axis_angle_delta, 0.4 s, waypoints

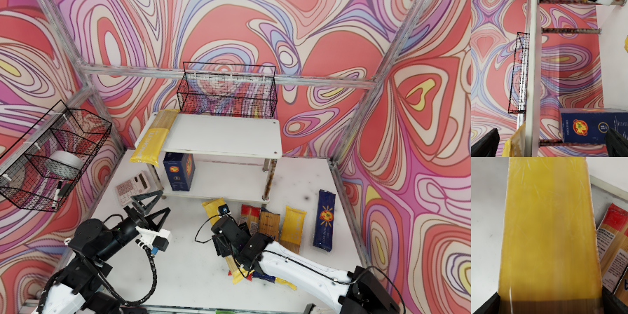R 246 -40 125, 56 27 -79, 44 -90 1, 76. L 261 159 291, 78 -62 1, 1 0 -100, 93. Camera -61 -64 861, 68 2 -74, 5 -100 2

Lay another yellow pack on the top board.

right position: 1.2 0.1 5.5; rotation: 0.21 -0.28 0.94 23.1; gripper: 3.6
left position: -1.9 -2.9 -3.0; rotation: 0.02 0.06 -1.00 15.5; gripper: 9.4
